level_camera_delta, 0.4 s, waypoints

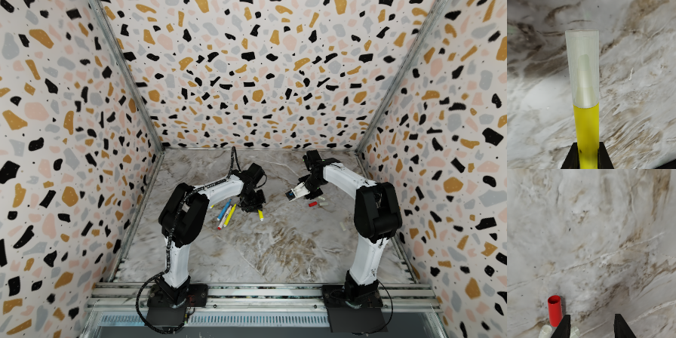R 236 796 523, -13 98 16, -43 -20 88, 34. L 35 804 449, 37 93 2, 91 -37 19, 14. Camera 875, 1 77 64, 100 -1 0

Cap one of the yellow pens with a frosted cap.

R555515493481506487501 L507509529483404528486
